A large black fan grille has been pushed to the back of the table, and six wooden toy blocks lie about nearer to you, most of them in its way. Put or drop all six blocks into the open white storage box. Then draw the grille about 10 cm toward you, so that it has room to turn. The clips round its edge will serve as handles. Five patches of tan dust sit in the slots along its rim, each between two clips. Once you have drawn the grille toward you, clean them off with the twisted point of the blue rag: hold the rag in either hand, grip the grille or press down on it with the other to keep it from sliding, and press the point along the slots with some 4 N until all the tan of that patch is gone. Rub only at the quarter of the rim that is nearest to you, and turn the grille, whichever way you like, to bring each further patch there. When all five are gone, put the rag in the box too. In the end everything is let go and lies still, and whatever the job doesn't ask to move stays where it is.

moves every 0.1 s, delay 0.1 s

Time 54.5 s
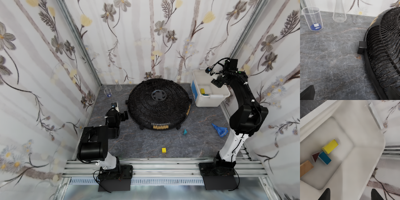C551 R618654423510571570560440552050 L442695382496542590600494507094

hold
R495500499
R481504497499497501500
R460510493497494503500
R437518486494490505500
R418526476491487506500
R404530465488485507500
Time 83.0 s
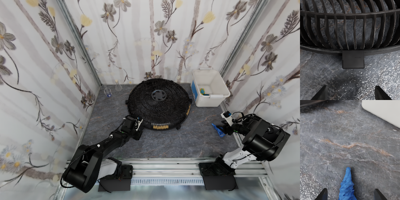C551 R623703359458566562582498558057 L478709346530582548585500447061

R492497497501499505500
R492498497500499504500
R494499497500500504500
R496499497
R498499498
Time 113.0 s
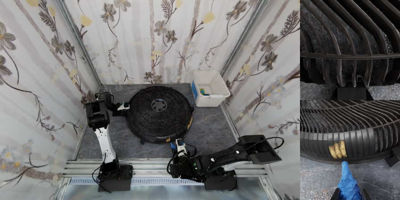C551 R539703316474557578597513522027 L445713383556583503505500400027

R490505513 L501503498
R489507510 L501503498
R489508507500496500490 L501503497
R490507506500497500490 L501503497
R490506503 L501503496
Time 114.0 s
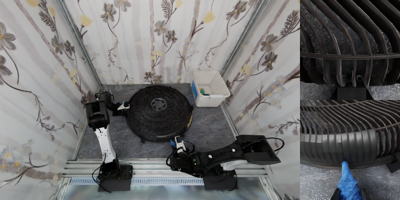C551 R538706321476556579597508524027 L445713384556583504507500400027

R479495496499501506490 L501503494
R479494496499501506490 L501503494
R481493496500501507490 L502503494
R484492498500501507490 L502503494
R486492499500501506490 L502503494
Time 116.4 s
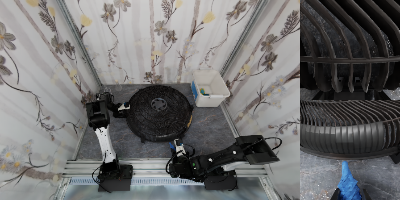C551 R536702315472556578596513525027 L446714383556583502507498400059

R506495500 L468479499502498501500
R504497500 L464474499503498501500
R501497499 L468473491502496501500
R500496499 L474475480501494501500
R500496499 L487478468501490502500
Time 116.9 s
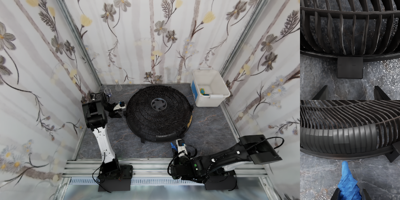C551 R538702315474556579597512523027 L437713381558582502511495401059

R499497499 L496475462503487503500
R499498499 L498469469507485505500
L498470478510482506500
L498476480511480506500
L500481477509479506500
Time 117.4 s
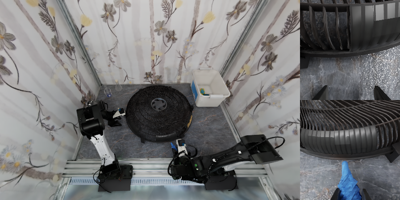C551 R538701315474556579596513523027 L442711362558582504523489403059

L495481492510484505500
L496481495510483506500
L500483492510482506500
L508484479508479505500
L502482491509484505500
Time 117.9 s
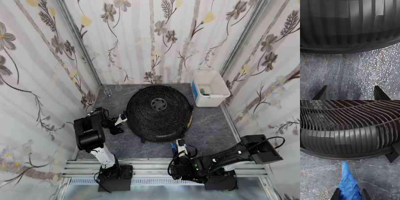C551 R538701315474556579596513523027 L448710349554583515541489409059

L504483496509484505500
L508486493508482505500
L516488483507480504500
L508485493508484504500
L507486498509482504500
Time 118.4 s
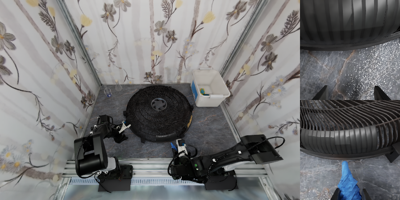C551 R538701315474556579596513523027 L457709336548584524557491418059

L511488497508480504500
L520490487507479504500
L510487497508482503500
L510488501507479502500
L514491500506476501500
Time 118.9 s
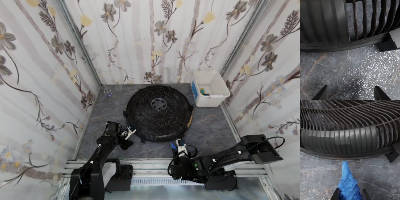C551 R538701315474556579596513523027 L465709328542585532567495426059

L523494493506476501500
L512488503509477500500
L507488509508474499500
L506490511507473499500
L511490508508477499500
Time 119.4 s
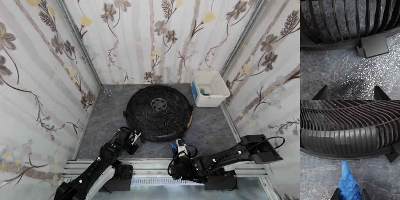C551 R538701315474556579596513523027 L476711320533587536577497436059

L510488511509478497500
L506486516510478496500
L505484518511481495500
L507483519511484495500
L509481519512486494500
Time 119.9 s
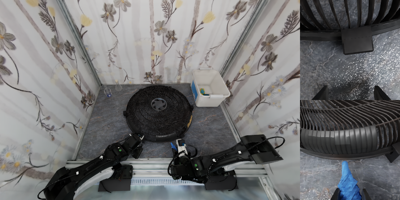C551 R538701315474556579596513523027 L479713317525589538584500445059

L511481519512488493500
L513478519512488492500
L515478519512489492500
L514477520512490492500
L512476521512491491500
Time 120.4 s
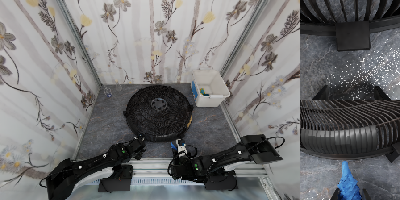C551 R538701315474556579596513523027 L480715316520589540587503451059

L511474523512492490500
L510475521511493491500
L511476520511494491500
L511476520511495491500
L510479518509496492500
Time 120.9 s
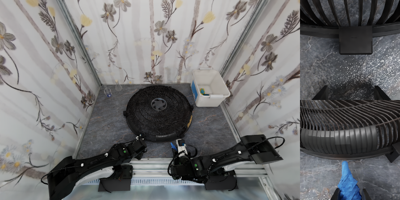C551 R538701315474556579596513523027 L481714317519588543589503455059

L506485512506498495500
L502493506503499498500
L499498502
hold
hold
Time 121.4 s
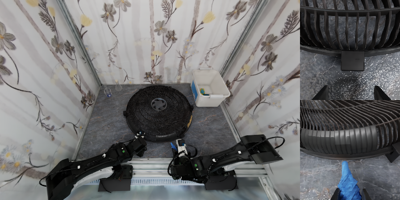C551 R538701315474556579596513523027 L484709321523583550590500457059

hold
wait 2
L504505505
L508509511500500500500
L511510517
L513509519
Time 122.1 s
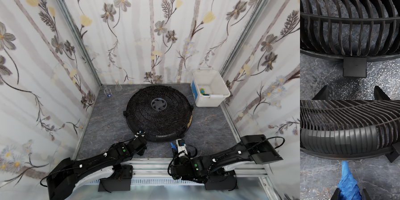C551 R538701315474556579596513523027 L484711324521584550591502459059

L514503519501502498500
L518497518502503496500
L516496513501504496500
L512498508500503497500
L508500503499503498460
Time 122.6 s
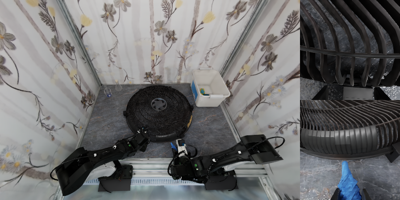C551 R538701315474556579596513523027 L486712329520584551592502460059

L508499501500503498460
L507498502500502498460
L506498502500502498474
L506498502500502498474
L506498502500502498474
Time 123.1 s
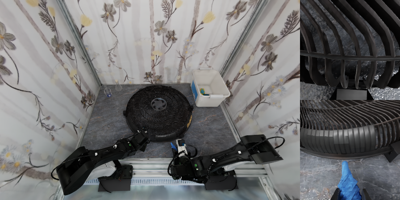C551 R538701315474556579596513523027 L487713329521584550591502459027

L503498500500504499490
L500498497501507499490
L494498499501510499490
L488499501501512500490
L484500504501515500490
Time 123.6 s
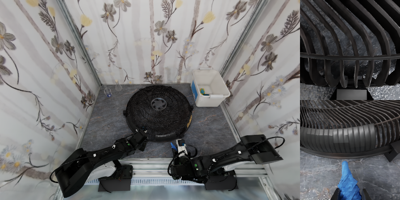C551 R537701315474556579596513523027 L486712330524584548589500455027

L485500505501517500490
L486500506502519500490
L488499505502520500490
L489499506502521499490
L490499507502522499490
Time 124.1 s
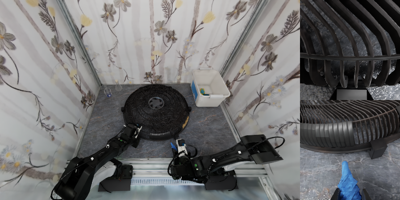C551 R537701315474556579596513523027 L475712335528584545585500447027

L492499508503524499490
L494498509503525499490
L494498510503526499490
L495498511503527499490
L494498513503528499490
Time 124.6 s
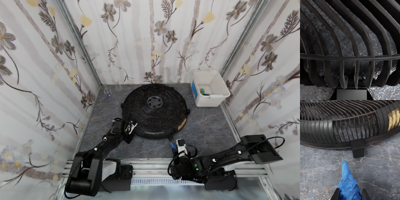C551 R537701315474556579596513523027 L465712343534584541577500436027

L494498513503528499490
L493498514502529498490
L493498515502530498490
L493499518502531498490
L494499519502532498490
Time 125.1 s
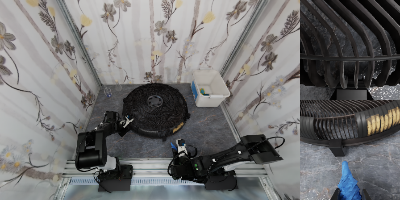C551 R537701315474556579596513523027 L457712353541585534564500424027

L496499519502532497490
L496500519502531497490
L499500518502530497490
L501500517501530497490
L502500516501529497490
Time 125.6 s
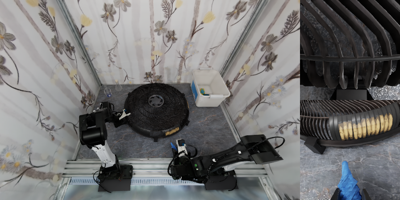C551 R537701315474556579596513523027 L449712368548585522541500409027

L503501515501527496490
L506501504500522496490
L507501503500520496490
L507501502500519496490
L507501505500518496490
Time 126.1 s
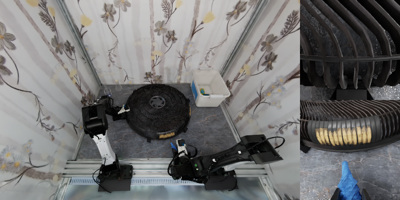C551 R537701315474556579596513523026 L446712377551585513524500403027

L509502499500515496490
L510502497500513496490
L510503497500513496490
L510503499500513496490
L510504499499513496490
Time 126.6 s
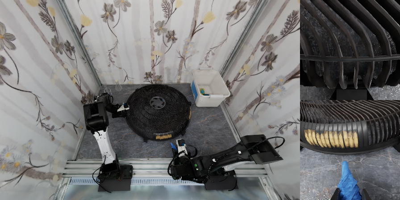C551 R537701315474556579596513523026 L444712381552585508515501401027

L510504497499512496490
L510504497499510496490
L510505496498508496490
L511506495498507495490
L511506494498507495490
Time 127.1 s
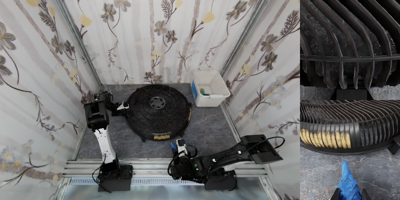C551 R537701315474556579596513523026 L443712384552585506511500401027

L512505492498506495490
L512505492498506496490
L512505491498506496490
L512505492498506496490
L511505492498506496490
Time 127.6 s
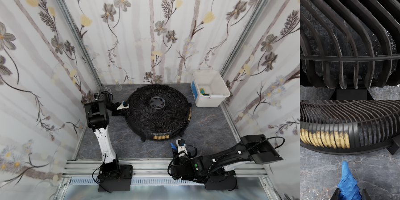C551 R537701315474556579596513523026 L443713384553585506511500401027

L511505492498506496490
L511504492498505496490
L510504493498504497490
L508504494498502497490
L506504495498501497490
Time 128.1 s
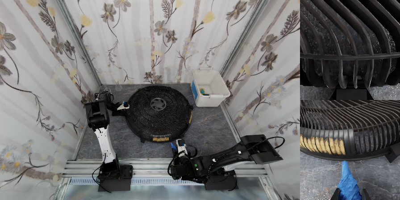C551 R537701315474556579596513523026 L445713384554584504505501400027

L504504495498500498490
L503504496498499498490
L503504496498499498490
L503504496498499498490
R493499502 L503504496498499498490
R486498504500501500490 L503504496498499498490
R484501510 L503504496498499498490
R486505515 L503504496498499498490
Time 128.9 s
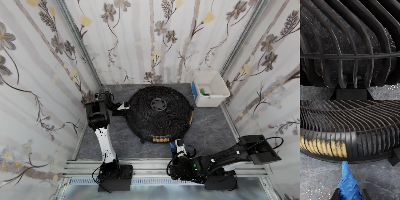C551 R534701315474555579596513523026 L445713384554584503505501400027

R492508516 L503504496498499498490
R493511513 L503504496498499498490
R496513509499498498490 L503504496498499498490
R498514508498498498490 L503504496498499498490
R499511505498498498490 L503504496498499498490
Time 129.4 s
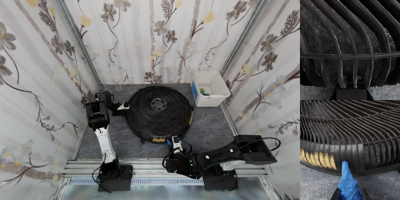C551 R531702320474554580597514522026 L445713384554584503505501400027

R501510504 L504504496498499498490
R499509502 L504504495498499498490
R498509501 L504504495498499498490
R492509500497502499490 L504504495498499498490
R486508497497502499490 L504504495498499498490
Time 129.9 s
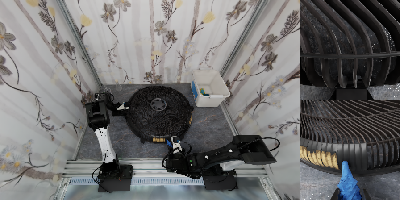C551 R531702320474553580596512523026 L445713384554584504505501400027

R480506496497503500490 L504504495497499498490
R478504497497504501490 L504504495498500498490
R473501497497505503490 L504504495497500498490
R469499498496505504490 L504504495497500498490
R473499501497505502490 L505504495497500498490
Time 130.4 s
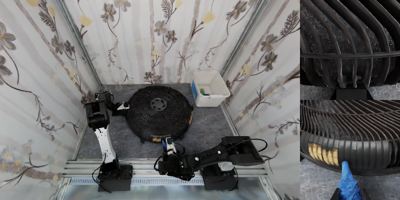C551 R520702319477554581597512520026 L445713384554584504505501400027

R477500503497505500490 L504504495497500498490
R479502507498505499490 L504504495497499498490
R482503509498505499490 L504504495497499498490
R487505509498504498490 L504504495497499498490
R491506509498504498490 L504504495497499498490
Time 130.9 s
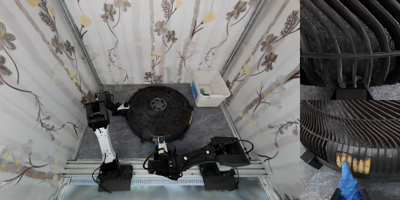C551 R510701320479554581598514516026 L445713384555584504505501400027

R493507510498503498490 L504504495497499498490
R494508510498503498490 L504504495497499498490
R495508509498503498490 L504504495497499498490
R495508509498503498490 L504504495497499498490
R492508508498504500490 L504504495497499498490
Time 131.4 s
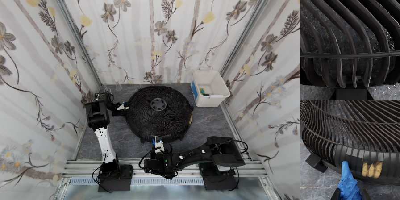C551 R507701321482554582598511515026 L445713384555584504505501400027

R490507508498504501490 L504504495497499498490
R490507507498504503490 L504504495497499498490
R490507507497503504490 L504504495497499498490
R491506505497503505490 L505504494497499498490
R491505505497502505490 L504504494497499498490
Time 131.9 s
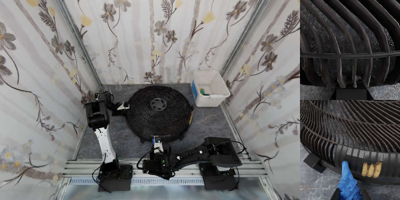C551 R507701321484554583599508513026 L445713384554584504505501400027

R491504504497502505490 L505504494497499498490
R500500500500500500490 L505504494497499498490
L504504494497499498490
L505504494497499498490
R500500502 L505504494497499498490
R501500503 L504504494497499498490
R500500502 L505504494497499498490
L505504494497499498490
L505504494497499498490
L505504494497499498490
L505504494497499498490
L504504494497499498490
L504504494497499498490
R502495492 L505504494497499498490
R504489484 L505504494497499498490
R518495482498499502490 L504504494497499498490
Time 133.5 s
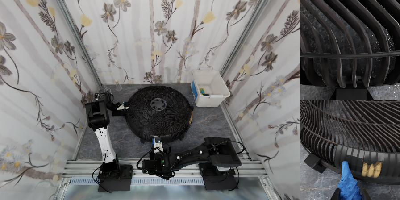C551 R507700320485554583599508513026 L445713384555584504505501400027

R531504482497497504490 L504504494497499498490
R534508490497498504490 L505504494497499498490
R533505495497498504490 L505504495497499498490
R525501497497497504490 L504504494497499498490
R522501497498496503490 L504504494497499498490
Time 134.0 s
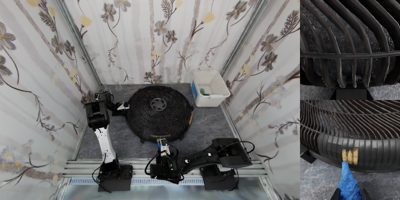C551 R518701316482555582598511515026 L445713384555584504505501400027

R511504502498497502490 L504504495497499498490
R501509507498497501490 L504504495497499498490
R498512509 L504504494497499498490
R499514511 L504504495497499498490
R499514508499498498490 L504504494497499498490
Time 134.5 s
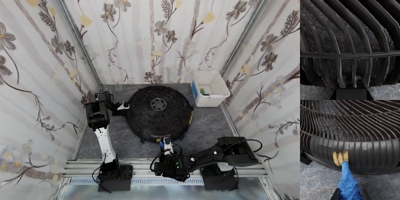C551 R519702318478554581598515516026 L445713384555584504505501400027

R501513505499498497490 L504504495497499498490
R504513506499499497490 L504504495497499498490
R507512506499499496490 L504504494497499498490
R507512506499500496490 L504504494497499498490
R506512506499501496490 L504504494497499498490
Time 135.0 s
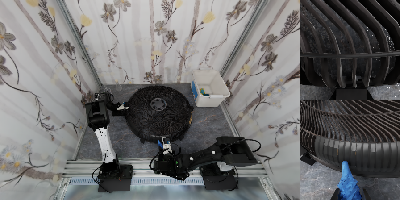C551 R517703319475554580597517519026 L445713384555584504505501400027

R503511506499502496490 L504504494497499498490
R501511505499502496490 L504504495497499498490
R500510504499502496490 L505504495497499498490
R502509504499502496490 L504504494497499498490
R503508504499502496490 L504504494497499498490
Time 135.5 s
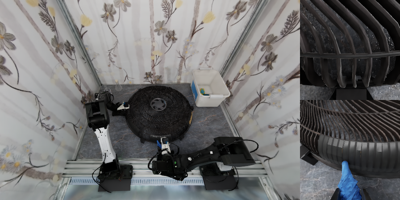C551 R515703319475554580597516519026 L445713384555584504505501400027

R504508504499502497490 L504504494497499498490
R505507504499502497490 L504504494497499498490
R506507503499502497490 L504504494497499498490
R506507503499502497490 L505504494497499498490
R500500500500500500490 L505504494497499498490
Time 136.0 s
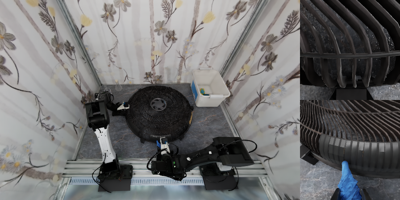C551 R514703319476555580597515519026 L445713384555584504505501400027

L504504494497499498490
L504504494497499498490
L504504495497499498490
L504504495497499498490
L504504494497499498490
L504504494497499498490
L504504494497499498490
L504504494497499498490
L504504494497499498490
L504504494497499498490
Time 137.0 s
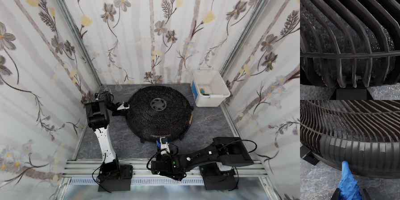C551 R514703319476554580597515519026 L445713384555584504505501400027

L504504494497499498490
L504504495497499498490
L504504495497499498490
L504504494497499498490
R504496494 L500501495495495499534
R506492488 L496498496493491499534
R510492483500502498490 L493498496494492500529
R511491480499504497490 L489496497495492500500
R515489486500503500490 L482491496496493500500
R523492494 L476488496497493500500
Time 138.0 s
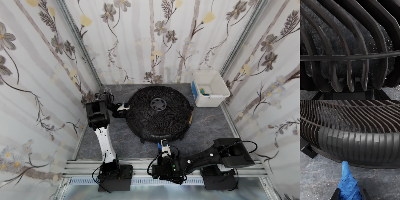C551 R516702314478556580598514517026 L445714383555583503502502400060

R531495499501500499490 L470482495497492501500
R534495501 L465478495496492501500
R531494501501497501490 L469478485494488500500
R529495501501496501490 L473480474492485498500
R526496501501496501490 L486485459491480498500
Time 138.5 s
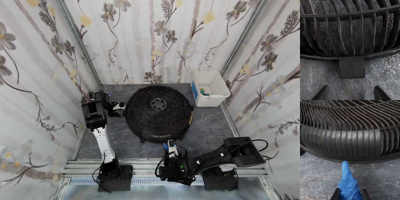C551 R529702314479557580598512517026 L436712382556583504503503400060

R521496500501496501490 L496480454494477499500
R516497500501496500490 L500474462498476502500
R515497500501496500490 L501474472501474503500
R515497500501496500490 L501480475501472503500
R515498501501496500490 L504486470499470502500
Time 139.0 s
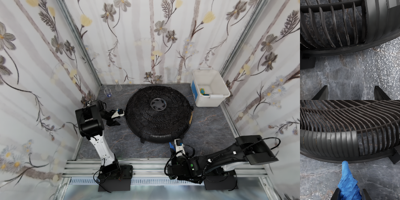C551 R536701315476556579597513520026 L440709363557582507516498401060

R510498500501496499490 L499487483499474502500
R507499499501496499490 L500487486500474502500
R506499499501497499490 L502488485500472502500
R507500500 L510490472498470501500
R506500499 L504488484499475501500
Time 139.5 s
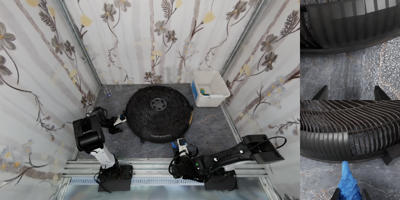C551 R540701316474556579597513522026 L447709348553582519536498407060

R503500499 L505489488500474502500
R502500499 L509493485499473501500
R502499499 L517495474497471501500
R502500499 L507493485498475501500
R502500499 L506494490498473502500
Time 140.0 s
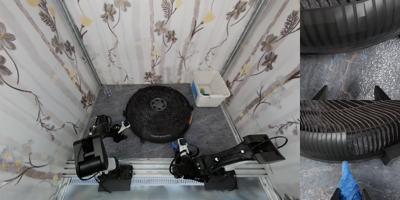C551 R540701316474556579597513523026 L456707337550582528550500413060

R502500499 L509498488497470501500
L517500479497468501500
L507497489498471501500
L505497494498468500500
L509499494497466499500
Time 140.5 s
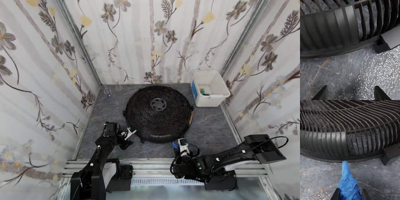C551 R540701316473556579596513524026 L465707329545582535560502420060

L518503486497465499500
L506498496500466499500
L500498502499463498500
L497500506499461498500
L503500503500466498500
